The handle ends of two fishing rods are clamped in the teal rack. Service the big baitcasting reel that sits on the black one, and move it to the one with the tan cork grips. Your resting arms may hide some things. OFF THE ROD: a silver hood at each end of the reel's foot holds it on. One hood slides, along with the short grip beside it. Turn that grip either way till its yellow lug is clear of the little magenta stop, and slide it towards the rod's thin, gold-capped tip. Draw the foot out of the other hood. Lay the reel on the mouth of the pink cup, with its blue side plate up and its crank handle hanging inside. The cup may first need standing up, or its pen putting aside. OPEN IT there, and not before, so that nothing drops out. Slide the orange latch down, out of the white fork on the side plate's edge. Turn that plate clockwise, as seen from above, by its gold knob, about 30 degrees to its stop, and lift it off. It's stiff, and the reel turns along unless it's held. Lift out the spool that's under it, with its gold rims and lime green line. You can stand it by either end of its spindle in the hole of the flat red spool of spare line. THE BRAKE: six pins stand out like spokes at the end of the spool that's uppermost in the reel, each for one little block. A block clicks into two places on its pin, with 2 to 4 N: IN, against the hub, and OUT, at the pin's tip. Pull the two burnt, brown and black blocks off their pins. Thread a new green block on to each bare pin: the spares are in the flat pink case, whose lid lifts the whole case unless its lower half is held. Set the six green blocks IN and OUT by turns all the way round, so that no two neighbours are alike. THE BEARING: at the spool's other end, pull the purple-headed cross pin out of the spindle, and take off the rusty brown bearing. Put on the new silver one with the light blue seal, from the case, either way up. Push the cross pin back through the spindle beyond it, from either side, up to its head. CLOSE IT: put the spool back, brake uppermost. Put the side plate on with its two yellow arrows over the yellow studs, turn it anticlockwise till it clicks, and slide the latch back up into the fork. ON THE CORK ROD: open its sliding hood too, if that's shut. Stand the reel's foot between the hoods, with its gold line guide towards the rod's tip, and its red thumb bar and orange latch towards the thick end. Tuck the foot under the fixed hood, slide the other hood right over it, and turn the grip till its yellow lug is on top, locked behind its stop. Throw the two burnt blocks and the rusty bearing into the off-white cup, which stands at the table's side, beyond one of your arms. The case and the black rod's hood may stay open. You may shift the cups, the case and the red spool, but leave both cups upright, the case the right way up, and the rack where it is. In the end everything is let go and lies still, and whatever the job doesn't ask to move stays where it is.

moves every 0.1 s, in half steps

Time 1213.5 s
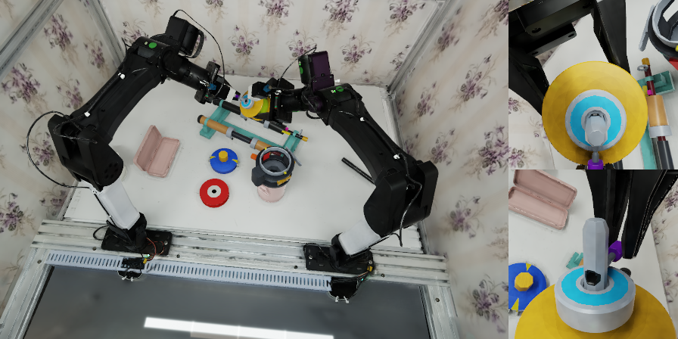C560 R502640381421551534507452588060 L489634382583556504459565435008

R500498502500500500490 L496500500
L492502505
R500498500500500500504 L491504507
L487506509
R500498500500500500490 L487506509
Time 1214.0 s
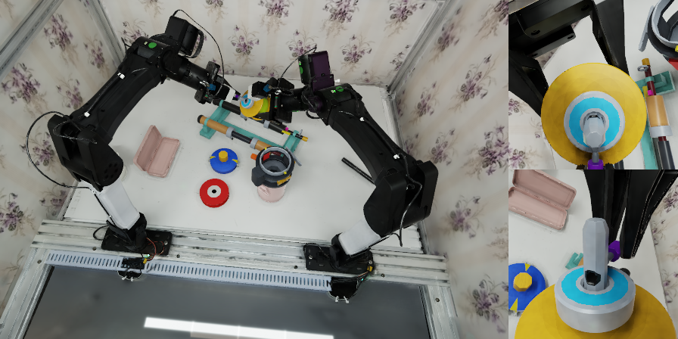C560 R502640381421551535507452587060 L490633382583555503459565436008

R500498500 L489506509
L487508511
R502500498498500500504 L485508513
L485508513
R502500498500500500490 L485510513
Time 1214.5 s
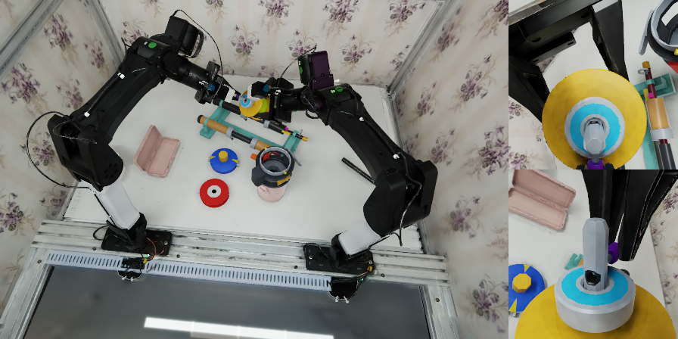C560 R501640381421551534507451587060 L490633382584554502459566437008

L489508511
R502500500500502500504 L491508511
L491508511
R504500502500502500490 L493508511
R504500500 L497506508
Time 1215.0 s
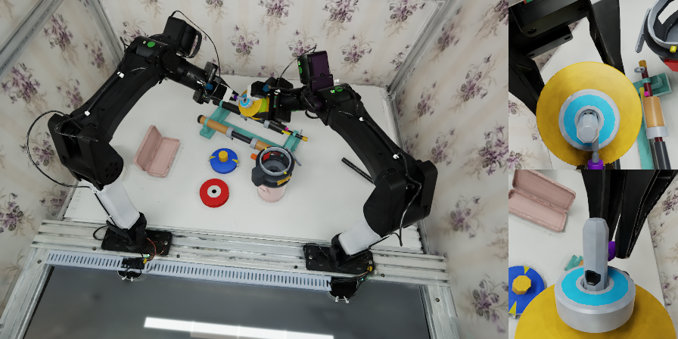C560 R501639382421550535507451587060 L488634382583555501459564435008

R504502500 L501502506
R504504498498500498504 L503496506
R504504498 L503494508
R504504496498500498490 L503496508
R504504496 L503496506
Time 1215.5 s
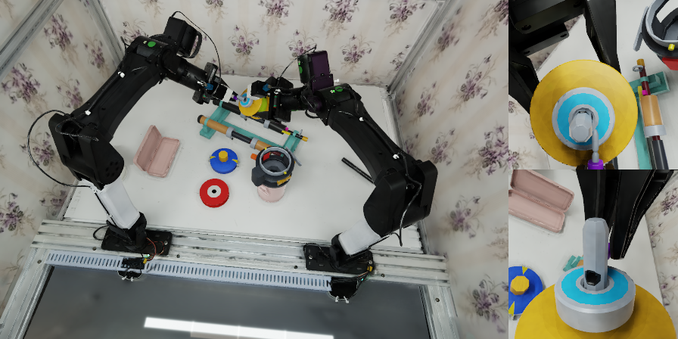C560 R501639382421550535507451587060 L488635382583556501459563435008

R504504496498500498504 L502496504
R502504496 L502496504
R502504496498500498490 L502496504
R502504496 L502496502
R502502498
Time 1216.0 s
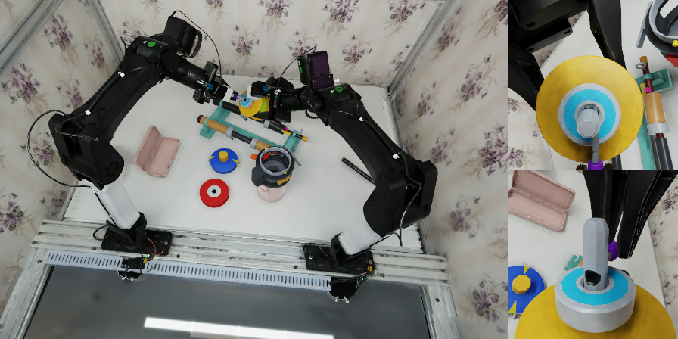C560 R501640381421550535507452587060 L488634383583556503459565436008

R502502498500500498504
hold
R502500500500500500490
hold
R500498500500500500504
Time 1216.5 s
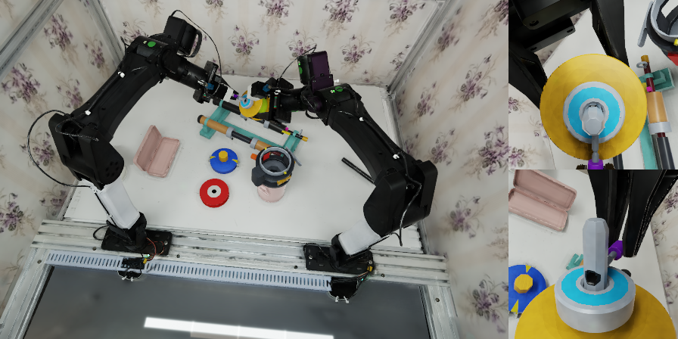C560 R501640381421551534507452588060 L488634383583556503459565436008

L496500498496498498500
R500498500500500500490 L492498501494496497500
L490498501492494497500
L488498501491494495500
R500498500502500500504 L490500499493496495500
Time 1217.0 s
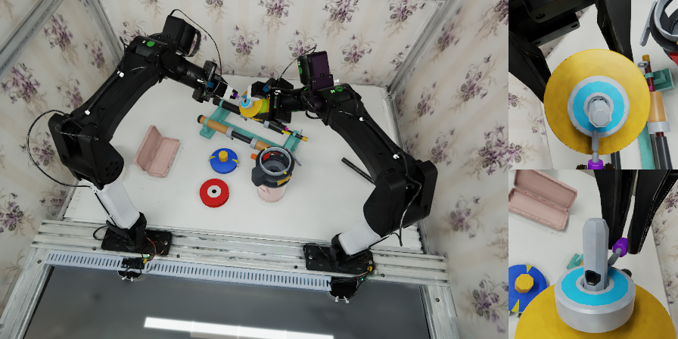C560 R501640381421551534507453588060 L487634384583555504461563433008

L491500495495498494500
R500498500502500500490 L495496490
L497492490
R500496500502500500504 L495490490
L495492490
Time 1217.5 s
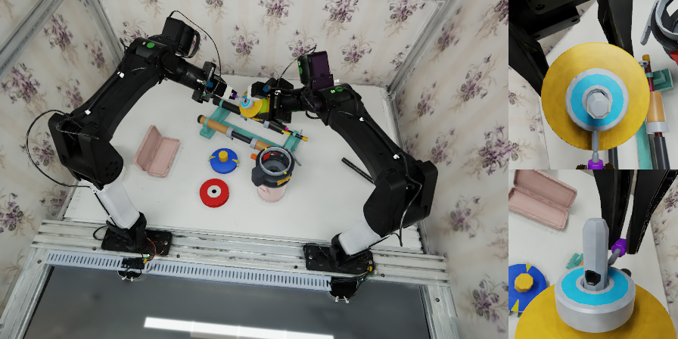C560 R502640381421551534507452588060 L487635385584555504462562432008

R500498502500500500490 L497492490
L497494492
L500496496
R498502500500500500504
R498504500
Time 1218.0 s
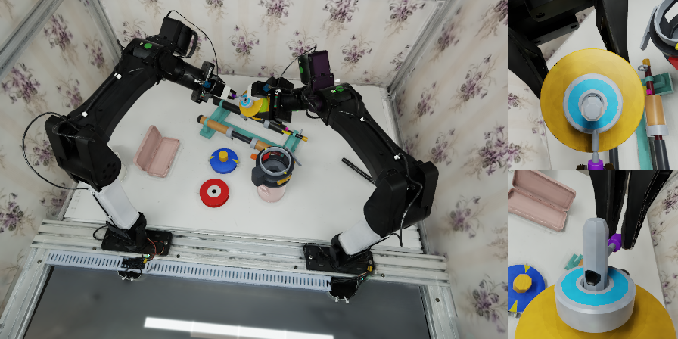C560 R502639381421551535507451587060 L487634383585553504463563432008

R500504500498500500490
R500504502
R500504502500500500504
R500504500
R500504500500500500490
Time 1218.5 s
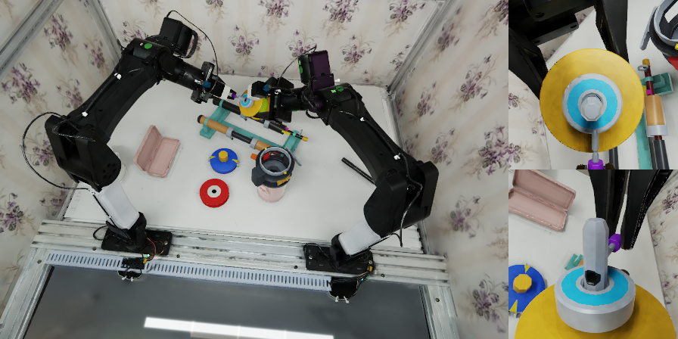C560 R502639381421551535507451587060 L487634383585553504463563432008

R500504500
R498504500500500500504
R500504500
R500504500500500500490
R500504502
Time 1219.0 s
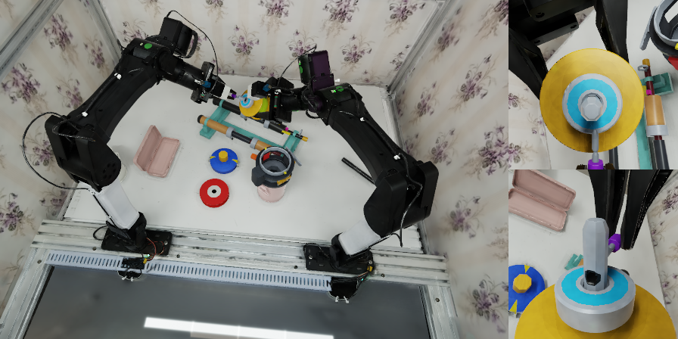C560 R502639381421551535507451587060 L487634383585553504463563432008

R500504500
R500502500500500500504
hold
R500500500500500500490
hold
